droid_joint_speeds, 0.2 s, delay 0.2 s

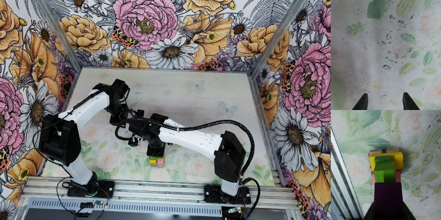R joints 64 108 93 -75 0 -21, 151 13 127, 0 -1 -100, 100 -9 0, 29. L joints -18 100 77 -66 7 72, 296 186 104, -2 -12 -99, -100 0 2, 43. Camera -106 -24 897, 52 1 -85, 4 -100 1

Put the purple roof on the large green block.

[-0.01, 0.01, -0.05, 0.00, -0.01, -0.01, 0.81, 0.01, 0.00, 0.00, 0.00, 0.00, 0.01, 0.53]
